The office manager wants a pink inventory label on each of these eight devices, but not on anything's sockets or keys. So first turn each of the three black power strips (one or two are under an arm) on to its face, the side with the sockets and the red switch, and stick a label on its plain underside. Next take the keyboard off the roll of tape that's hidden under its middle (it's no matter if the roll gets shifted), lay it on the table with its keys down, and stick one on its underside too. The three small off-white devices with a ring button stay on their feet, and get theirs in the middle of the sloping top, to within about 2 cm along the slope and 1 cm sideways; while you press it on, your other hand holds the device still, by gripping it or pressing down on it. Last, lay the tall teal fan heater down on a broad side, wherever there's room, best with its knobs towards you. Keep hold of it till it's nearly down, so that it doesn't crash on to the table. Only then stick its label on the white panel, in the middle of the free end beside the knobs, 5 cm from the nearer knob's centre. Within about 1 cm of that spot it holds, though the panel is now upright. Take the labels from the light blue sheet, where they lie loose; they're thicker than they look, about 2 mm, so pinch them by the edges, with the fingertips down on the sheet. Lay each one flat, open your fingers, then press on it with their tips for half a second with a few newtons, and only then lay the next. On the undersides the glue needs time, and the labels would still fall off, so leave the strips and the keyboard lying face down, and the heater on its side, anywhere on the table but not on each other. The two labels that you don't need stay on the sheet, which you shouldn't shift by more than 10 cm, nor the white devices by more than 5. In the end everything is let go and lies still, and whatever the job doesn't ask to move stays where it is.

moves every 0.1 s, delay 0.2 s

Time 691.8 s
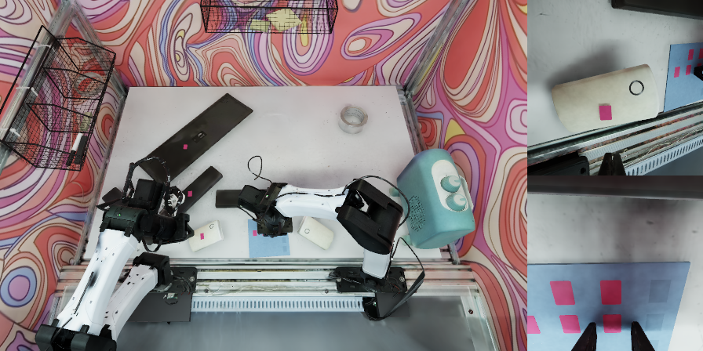C563 R509736319501600499600499503025 L450712313543589512590456502000

hold
R500502501
R501505502
R501506501
R500507501
R500507501
R500508501
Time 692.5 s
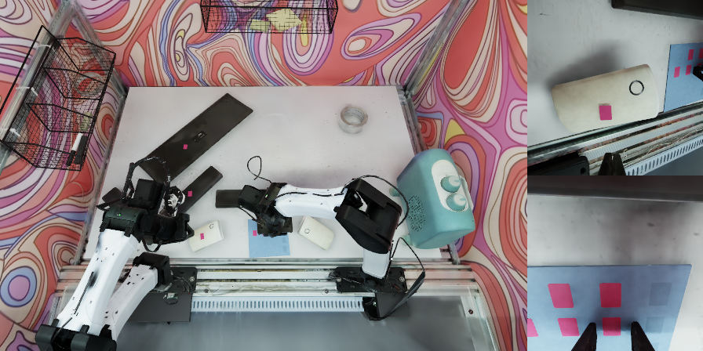C563 R509736319501600499600499504025 L450712313543589512590456502000

R500508501
R500508501
R500508501
R500508501
R501508501501501501491
R502507500500501501491
R503506500500501500495
R505507500
R505506500
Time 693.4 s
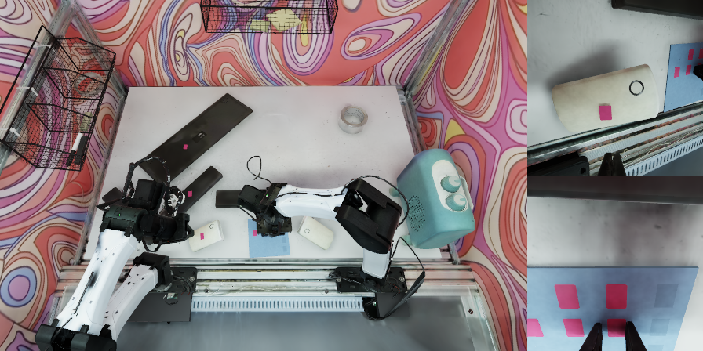C563 R508736319500600499600500504017 L450712313543589512590456502000

R505507499
R505502499500500499484
R505500500500501499484
R504501499500501499491
R504501500500500499491
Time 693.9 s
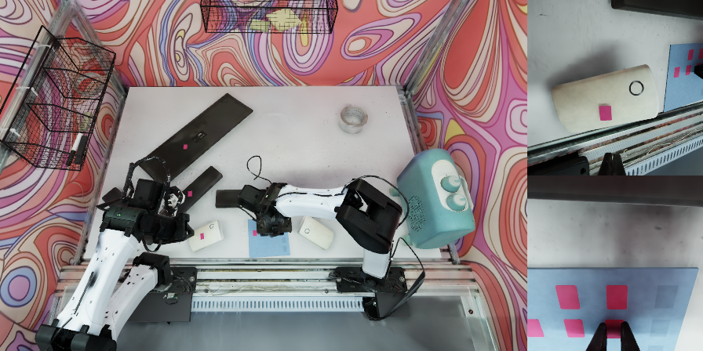C563 R508736319500600500600500504010 L450712313543589512590456501000

R504501500500501499491
R504501500
R503500500
R503500500
R503500500
R500500500500500500491
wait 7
R500496500 L505497505502504499540
R500492500 L511494509504508498540
R501486500 L519490516507514495540
R502479500 L526488521510520493540
R504472499500501501491 L531486523512523491539
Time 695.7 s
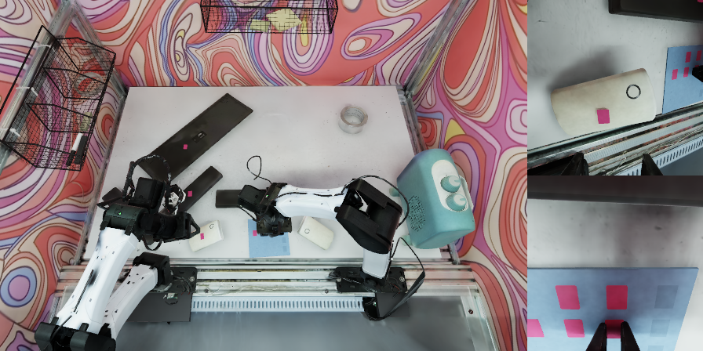C563 R508736319500600500600500504010 L451712314544589513590456499043

R502466499501501503491 L534485524513525489519
R501461499502501506491 L536484523514526488500
R502460499502501507491 L538483522515526488500
R505462498502502507491 L540483520515527488500
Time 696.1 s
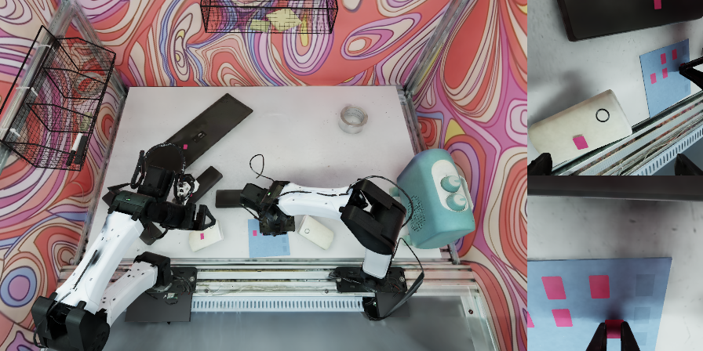C563 R511733319502600499600498503010 L459709321551585511585452479085

R509464497502502507491 L541483519516527487500
R512466495501502507491 L541484518516526486500
R516467493501503506491 L541485516515526486500
R517468492501503507491 L542485513516526486500
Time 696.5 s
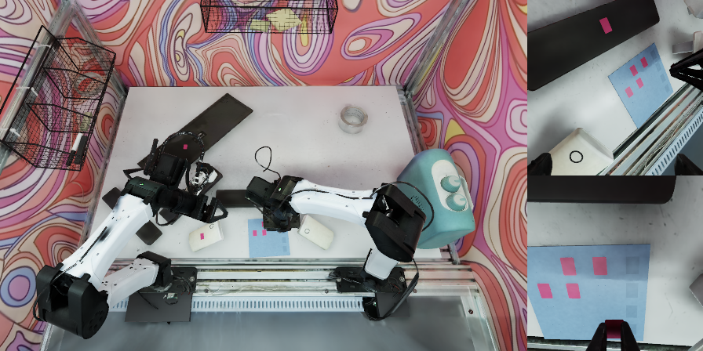C563 R513724320495600503600505501011 L469706327560580507573449455085

R518469491501503507491 L543485513516527486500
R520470491501503508491 L543487510516526485500
R521471491501504509491 L543490510516526485500
R522475490501504510491 L543494507516526484500
